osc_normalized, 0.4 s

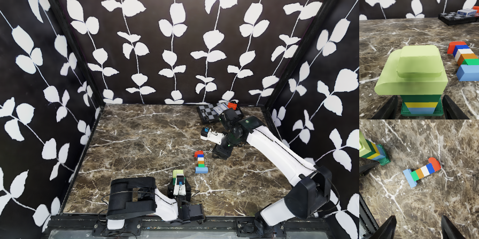R 272 -123 198, 12 29 -95, 90 -44 -2, 60. L 185 45 54, 94 2 -33, 0 -100 -5, 60. Camera -125 52 898, 64 -1 -77, 0 -100 1

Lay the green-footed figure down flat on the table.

[0.000, 0.000, 0.000, 0.000, 0.000, 0.000, -0.32, 0.056, 0.038, -0.028, 0.027, 0.004, 0.025, -0.30]
